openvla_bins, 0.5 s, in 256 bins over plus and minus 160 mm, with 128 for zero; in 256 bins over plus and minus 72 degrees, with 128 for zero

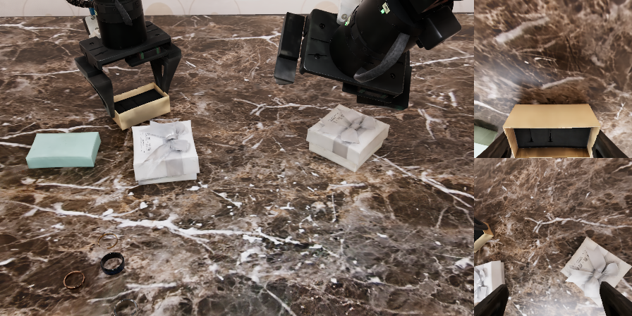R 97 -84 541, -20 20 96, 96 21 16, 94. L -139 -84 666, 3 76 64, 82 -39 42, 75. Camera 397, -1 -76 -65

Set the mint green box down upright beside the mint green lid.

148 124 147 84 158 153 255 128 128 128 128 128 128 196
